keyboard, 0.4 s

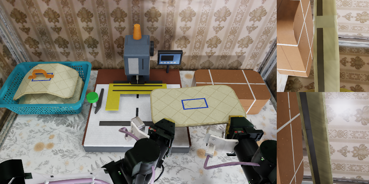R 262 496 322, -2 14 99, -2 -99 14, 8. L 85 509 318, 51 12 85, 3 -99 13, 8. Camera 704, -2 75 66, 100 2 0

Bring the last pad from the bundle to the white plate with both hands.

R> a73 f7 s13 k3 x8 L> a73 f6 s13 k4 x8
